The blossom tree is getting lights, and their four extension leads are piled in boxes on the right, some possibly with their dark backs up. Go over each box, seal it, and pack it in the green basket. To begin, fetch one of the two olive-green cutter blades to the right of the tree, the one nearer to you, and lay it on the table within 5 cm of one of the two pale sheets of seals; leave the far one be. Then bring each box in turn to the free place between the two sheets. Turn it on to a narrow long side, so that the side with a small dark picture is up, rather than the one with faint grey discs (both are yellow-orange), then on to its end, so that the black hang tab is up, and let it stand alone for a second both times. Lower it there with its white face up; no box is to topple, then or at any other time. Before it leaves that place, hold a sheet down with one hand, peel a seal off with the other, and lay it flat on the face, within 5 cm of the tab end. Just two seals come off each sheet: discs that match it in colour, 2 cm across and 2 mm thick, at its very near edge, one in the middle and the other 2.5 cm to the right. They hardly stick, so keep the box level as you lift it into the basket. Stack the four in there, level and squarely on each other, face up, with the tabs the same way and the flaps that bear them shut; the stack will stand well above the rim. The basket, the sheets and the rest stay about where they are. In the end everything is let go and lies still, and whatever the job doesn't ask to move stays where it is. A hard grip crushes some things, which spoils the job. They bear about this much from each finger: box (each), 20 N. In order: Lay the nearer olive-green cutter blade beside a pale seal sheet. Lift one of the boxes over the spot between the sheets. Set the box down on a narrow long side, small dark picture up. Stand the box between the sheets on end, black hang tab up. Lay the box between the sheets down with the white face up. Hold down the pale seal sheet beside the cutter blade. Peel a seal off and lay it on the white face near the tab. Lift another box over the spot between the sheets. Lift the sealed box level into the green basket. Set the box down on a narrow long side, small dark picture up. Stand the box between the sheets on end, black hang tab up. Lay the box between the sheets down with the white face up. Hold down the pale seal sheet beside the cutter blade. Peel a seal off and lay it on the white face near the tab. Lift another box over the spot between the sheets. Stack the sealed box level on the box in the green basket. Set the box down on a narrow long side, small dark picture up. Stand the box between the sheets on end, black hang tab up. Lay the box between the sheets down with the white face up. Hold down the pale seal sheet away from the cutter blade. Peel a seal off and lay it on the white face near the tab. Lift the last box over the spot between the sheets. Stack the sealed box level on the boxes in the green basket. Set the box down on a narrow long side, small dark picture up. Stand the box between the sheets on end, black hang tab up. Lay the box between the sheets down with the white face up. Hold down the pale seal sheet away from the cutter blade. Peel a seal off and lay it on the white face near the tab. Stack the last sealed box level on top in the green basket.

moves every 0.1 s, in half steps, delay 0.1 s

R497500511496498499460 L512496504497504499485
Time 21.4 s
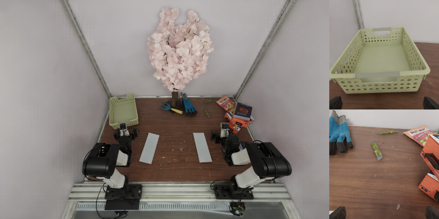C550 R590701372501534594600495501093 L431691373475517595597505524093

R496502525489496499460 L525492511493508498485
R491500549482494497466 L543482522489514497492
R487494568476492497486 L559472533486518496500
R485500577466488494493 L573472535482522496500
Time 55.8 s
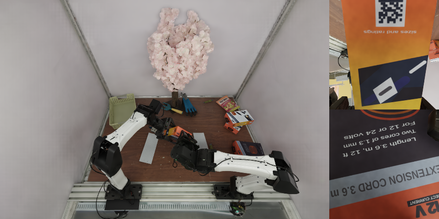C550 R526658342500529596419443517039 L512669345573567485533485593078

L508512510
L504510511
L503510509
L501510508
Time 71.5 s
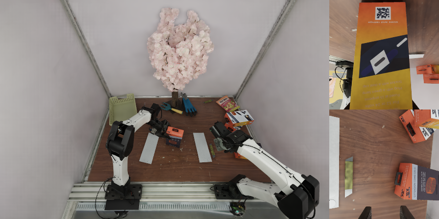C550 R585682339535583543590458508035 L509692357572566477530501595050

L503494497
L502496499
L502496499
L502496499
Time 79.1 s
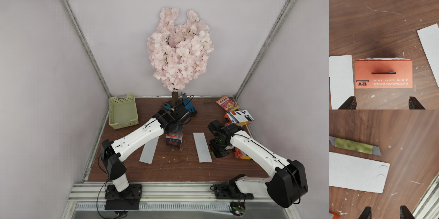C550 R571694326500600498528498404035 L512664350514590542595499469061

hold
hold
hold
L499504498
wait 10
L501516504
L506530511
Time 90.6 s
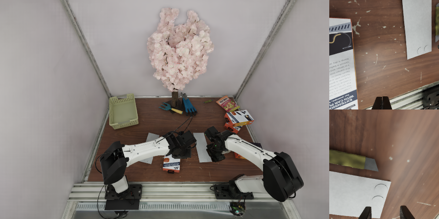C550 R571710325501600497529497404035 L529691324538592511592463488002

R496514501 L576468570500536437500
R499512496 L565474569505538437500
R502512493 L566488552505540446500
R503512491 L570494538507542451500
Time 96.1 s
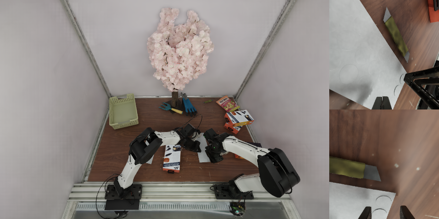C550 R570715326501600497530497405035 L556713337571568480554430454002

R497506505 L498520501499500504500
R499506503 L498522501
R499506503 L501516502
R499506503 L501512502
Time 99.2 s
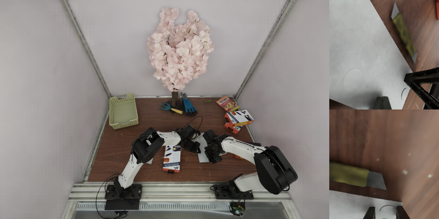C550 R570719327500600499530499405022 L557717337570568478554430454002

R501504497 L495508497
R501504497 L495508497
R501504497 L493508498
R501504497500500500507 L494508500
R501504497 L493508498
R501504497 L495508497
R501504497 L495508497
R501500497 L495508497
R501496497 L493508498
R501490497 L494508500
R501482497 L494508500
R501470497 L495508497
R501458497 L495508497
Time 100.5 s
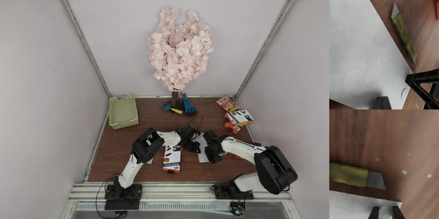C550 R570719327500600499530499405018 L557717337570568478554430454002

R500446500 L495508497
R499442504 L494508500
R499450503 L496506499
R501460497 L496502499
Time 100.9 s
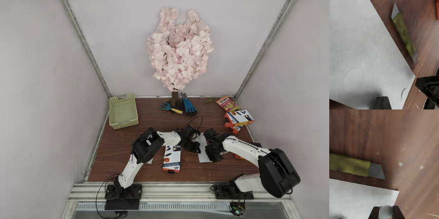C550 R570714327500600499530499405018 L557717337570568478554430454002

R501470497 L497490499500498500500
R500474500 L501480502501498497500
R499476503 L503468501503498495500
R497476505 L503462501502498493500
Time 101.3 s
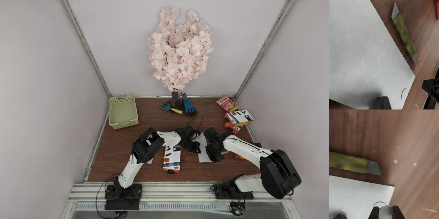C550 R570712326501600497530497405018 L557717337570568478554430454002

R498476507 L505456503503498491500
R496476508 L505450503503498491500
R498480507 L507444502503498489500
R501490502 L509440501504498488500
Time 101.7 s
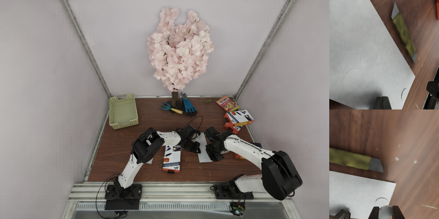C550 R570710327500600499530499405018 L557717337570568478554430454002

L509434503504498486500
L509434503506498485500
L510432505506498485500
L512432504506500485500
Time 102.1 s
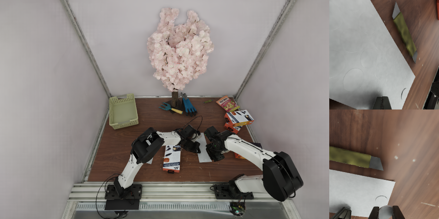C550 R570709326500600498530498405018 L556717337569569478555430454002

L515432506506500485500
L515432506505500484500
L515432506505500484500
L515432506505500484500
L516432503507500483500
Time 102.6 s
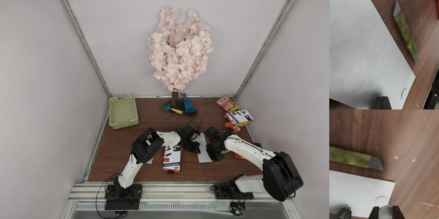C550 R570709326500600498530498405018 L556717336569569478555430454002

L516434505507500483500
L516442505506500485500
L515462506504500488500
L511484501502502493500
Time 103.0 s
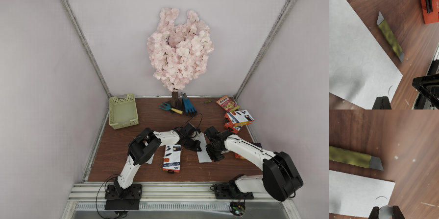C550 R570709326500600498530498405018 L557709337572566481553429453002

L506496500
L504498499
hold
hold
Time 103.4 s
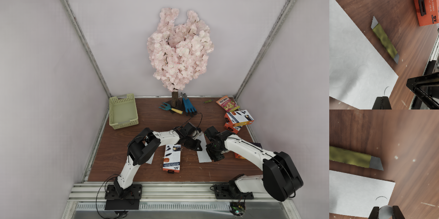C550 R570709326500600498530498405018 L557708337574565481551428453002

hold
hold
hold
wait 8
L500504500
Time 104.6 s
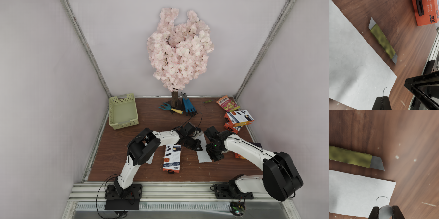C550 R570709327500600499530499405018 L558707337574564481550428452002

L500504500
L494498502499498503500
L489490504497496505500
L474476504496490508500
L465462508497486509500
L448442515499478509500
L437428519500472506500
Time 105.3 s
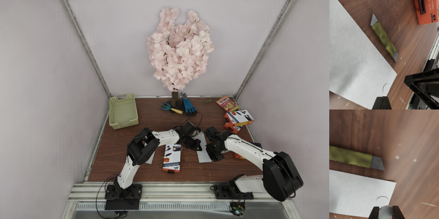C550 R570709327500600499530499405018 L556706337573566481552428454002

R489492497500496500500 L425430521498466507500
R479484494500492500500 L420440520496462508500
R463468491497486499500 L415456518497464509500
R453460484497482497500 L412466514499466511500
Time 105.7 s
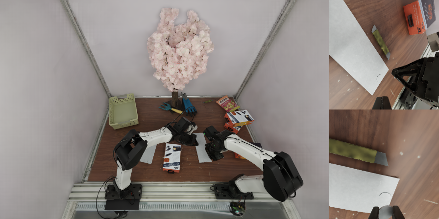C550 R567708327499600500533501406018 L548693340575565491557428460002

R446454478495482497500 L407478512504472511500
R446458471492482494500 L402488509508476510500
R445470468489482493500 L396498505510480511500
R442478466491482492500 L393504502513484513500
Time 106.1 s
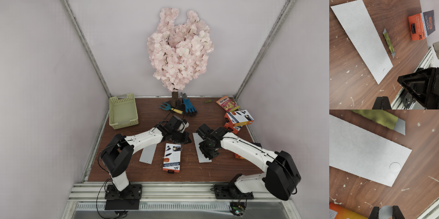C550 R556699327497600503546504411018 L536687342575566502563430465002

R438492466491482492500 L396506497515488514500
R435500469491482492500 L396506492517490513500
R430506473494484494500 L396508486518490515500
R429508475494484494500 L396508484518490515500
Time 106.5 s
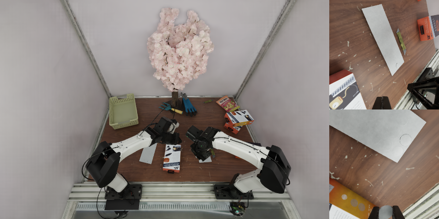C550 R544696323498600501558502419018 L521686342572568510567435464002

R426508474496482495500 L397508482518490517500
R425508477496482495500 L398510479516492518500
R425508477496482495500 L398514473516492518500
R425510478496482495500 L397518469515492520500
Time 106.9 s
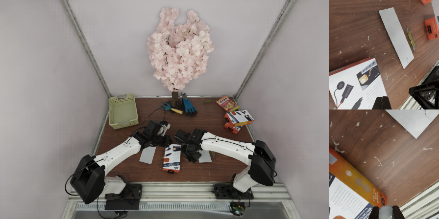C550 R530696320499600500568501427018 L507684339569569520570441460002

R427510478496480495500 L398520464513492521500
R433512476496480493500 L402518465511492522500
R455512479497486492500 L425522472506494519500
R468516481497488492500 L436526471504494520500
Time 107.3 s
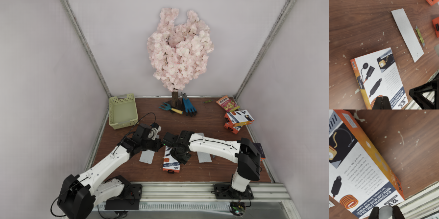C550 R516697318498600501576502435018 L494682335565570529574448458002

R480518484497490491500 L442530473502494518500
R479520488497490491500 L440530471502492518500
R481520487497490492500 L444524477503492516500
R494518487497492492500 L458526482500494513500
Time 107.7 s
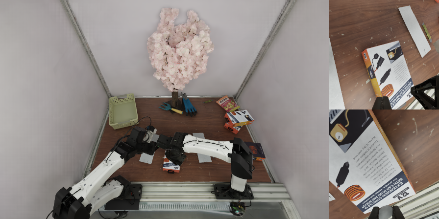C550 R511698317498600500579502438018 L488682332562572532577453456002

R499518490497494492500 L463528485500494513500
R497520492497496492500 L466528486497494511500
R496522493497496492500 L465526484499494511500
R495524491498494494500 L466522486499494511500
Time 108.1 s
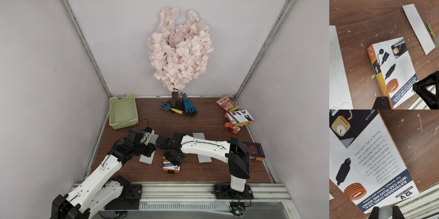C550 R509699316499600500580501440018 L484682330560573534578456456002

R495522491498494494500 L467524484499494511500
R495520491499496496500 L470524487497494511500
R497522492498496494500 L473526488497494511500
R500522494 L476526491497494509500
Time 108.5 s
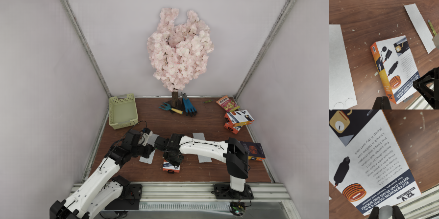C550 R508700316500600500581500441018 L482682329559573535579458456002

R500522494 L479524492497494509500
R502520493 L479524494498494507500
R502518493 L481522494498496507500
R504518492 L483522493498496507500
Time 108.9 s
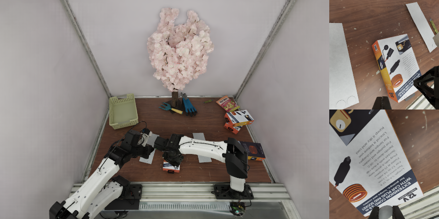C550 R508700316499600500581500441018 L481682329558574536580459456002

R504518492 L485522494498496507500
R504518492 L488518496497496505500
R504516492 L491512497
R505512496 L496504499
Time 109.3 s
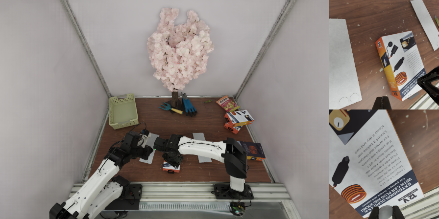C550 R508701316500600500581499442018 L480685328556575536581460457002

R506506498
R506504498
R504504499
R504502499
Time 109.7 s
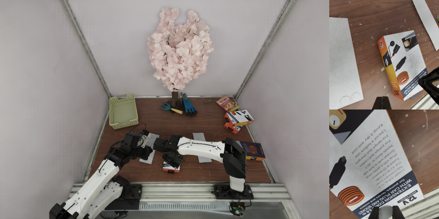C550 R508702315501600499582498442018 L479685328555575536582461458002

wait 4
R500506500
R500512500
R500518500
R498522501
R496520501
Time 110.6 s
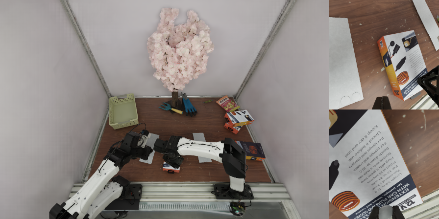C550 R509704315503600499582497442018 L479685328555575536582461458002

R494516502
R493510504
R492504503
R492502503
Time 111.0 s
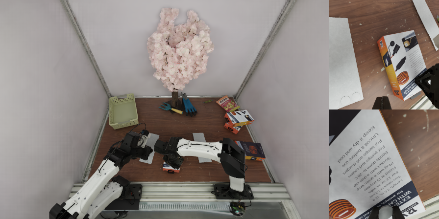C550 R509707315503600499582497442018 L479685328555575536582461458002

R492502503
R495502504501500504524
R492502503501500504524
R491502505501502504515
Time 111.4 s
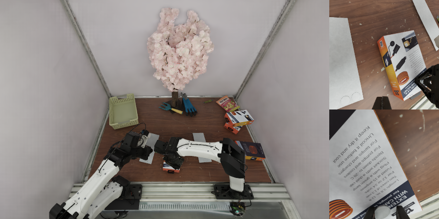C550 R510706314505600498582495443033 L479685328555575536582461458002

R488504508502502506500
R488504508502502506500
R490504508
R491504505
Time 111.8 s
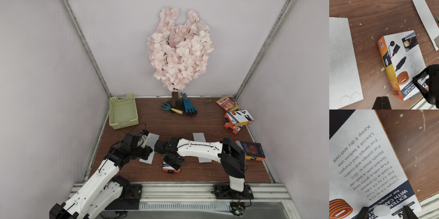C550 R510706314504600498582496443041 L479685328555575536582461458002

R493504504
R495496504501502504500
R497488503502502506500
R497474503503502509500
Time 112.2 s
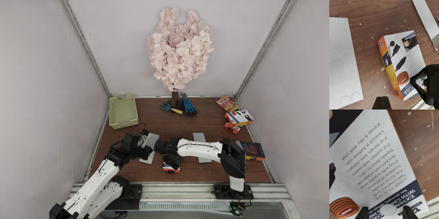C550 R508707315501600499582499443041 L479685328555575536582461458002

R497460503504502513500
R497446509507502515500 L505502496494498502540
R498434513508504516500 L510504492491498505540
R509436541511508513519 L519506481482492510539
